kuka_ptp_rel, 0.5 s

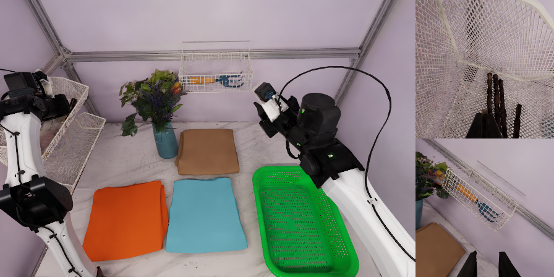R joints 17 78 83 -11 -8 -31, 417 -147 422, 90 43 -12, 43 -76 49, 21. L joints 25 125 143 -56 13 -1, 535 517 312, 78 14 -61, 27 -95 14, 5. Camera -51 -23 807, 66 4 -75, 2 -100 -3

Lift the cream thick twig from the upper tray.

R: GRIP(20.8)
L: PTP_REL {A1 -0.13, A2 -4.25, A3 -1.69, A4 1.18, A5 -0.35, A6 0.17}
L: GRIP(0.0)
